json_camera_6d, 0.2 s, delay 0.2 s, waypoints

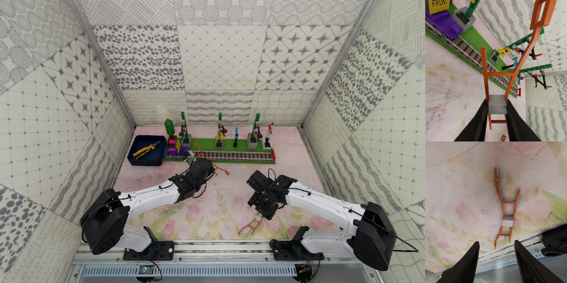R 197 300 783, -12 61 79, 78 55 -31, 59. L -24 104 837, 25 -31 92, 64 -66 -40, 28. Camera 878, 0 -64 -76
{"right": {"position": [0.197, 0.300, 0.783], "rotation": [0.621, -0.575, 0.533, 0.776, 0.550, -0.310], "gripper": 0.059}, "left": {"position": [-0.024, 0.104, 0.837], "rotation": [-0.728, -0.685, -0.036, 0.639, -0.657, -0.401], "gripper": 0.028}}

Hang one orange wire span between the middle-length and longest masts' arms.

{"right": {"position": [0.211, 0.332, 0.793], "rotation": [0.643, -0.583, 0.497, 0.766, 0.494, -0.412], "gripper": 0.059}, "left": {"position": [-0.031, 0.032, 0.849], "rotation": [-0.947, -0.306, -0.100, 0.300, -0.728, -0.616], "gripper": 0.000}}
